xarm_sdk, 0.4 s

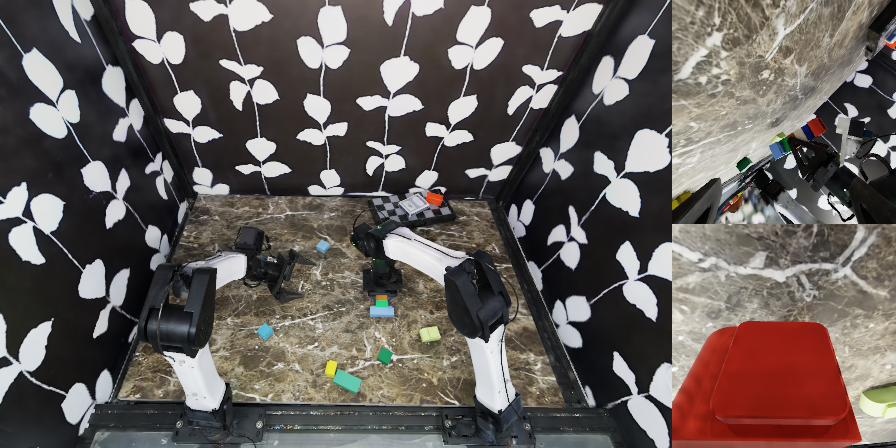R 301 -84 64, -13 -8 -99, -4 -100 8, 31. L 337 128 97, 11 -84 -53, 65 -34 68, 92. Camera -125 52 898, 64 -1 -77, 0 -100 1
right.set_servo_cartesian([300.6, -83.8, 64.2, 175.2, 7.5, -2.7])
right.set_gripper_position(281)
left.set_servo_cartesian([337.4, 128.2, 96.6, 127.8, 30.8, 29.0])
left.set_gripper_position(841)

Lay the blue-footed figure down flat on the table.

right.set_servo_cartesian([295.5, -73.0, 29.7, 179.8, 20.6, 0.6])
right.set_gripper_position(0)
left.set_servo_cartesian([337.6, 128.2, 96.6, 127.8, 30.8, 29.0])
left.set_gripper_position(835)
